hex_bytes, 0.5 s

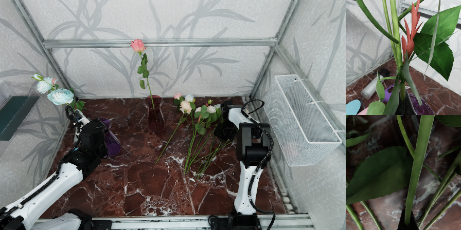R 263 869 524, 0 100 -2, 84 -1 -55, 1. L -353 613 467, -50 17 85, 81 -24 53, 1. Camera 882, 0 78 63, 100 0 0

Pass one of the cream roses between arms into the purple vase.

800800800800800800FFF7F87F8801800800800FFF
